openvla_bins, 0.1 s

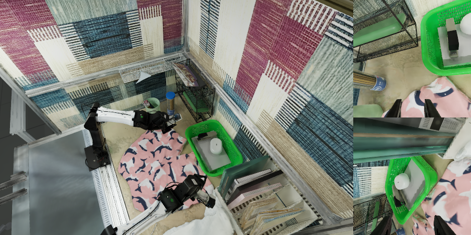R 125 317 912, 63 -5 78, -35 87 34, 52. L -17 32 1120, 64 -5 77, 34 92 -22, 29. Camera 1152, 0 -60 -80

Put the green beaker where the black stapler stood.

128 128 128 128 128 128 144 119 123 134 122 122 116 76
